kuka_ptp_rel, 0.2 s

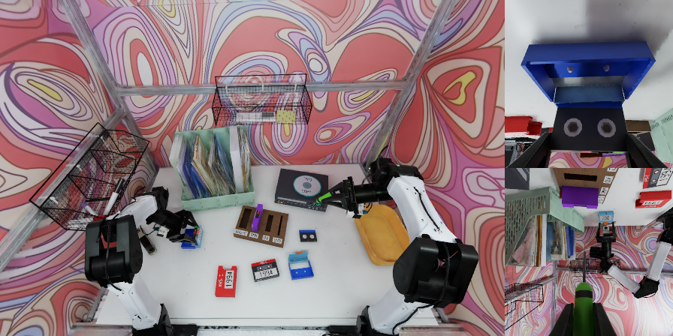R joints -10 98 91 -81 -63 92, 335 -211 268, 18 88 -43, -98 19 -2, 15. L joints 10 107 71 -59 32 -77, 326 270 64, 3 -54 -84, 100 -1 5, 65. Camera -89 3 843, 70 3 -71, 1 -100 -3

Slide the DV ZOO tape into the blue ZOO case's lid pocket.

R: GRIP(0.0)
L: PTP_REL {A1 -0.64, A2 0.20, A3 -0.81, A4 1.46, A5 -1.04, A6 -0.81}
L: GRIP(24.8)
